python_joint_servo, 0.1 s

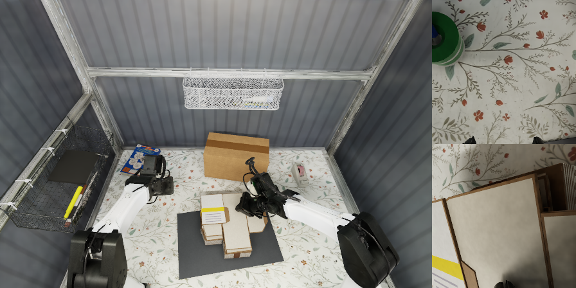R joints 33 103 66 -19 -19 51, 333 -9 98, 24 58 -78, -11 -78 -61, 0. L joints -2 89 65 -34 1 -9, 391 290 143, 53 -3 -85, 8 -99 9, 39. Camera -84 62 902, 69 3 -72, 4 -100 0
right.servo_j([0.584, 1.796, 1.157, -0.333, -0.332, 0.891])
right.gripper.move(0.000)
left.servo_j([-0.033, 1.549, 1.133, -0.597, 0.015, -0.155])
left.gripper.move(0.039)

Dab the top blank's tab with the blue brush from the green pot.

right.servo_j([0.587, 1.802, 1.150, -0.344, -0.325, 0.890])
left.servo_j([0.076, 1.621, 1.231, -0.534, 0.053, -0.050])
left.gripper.move(0.040)
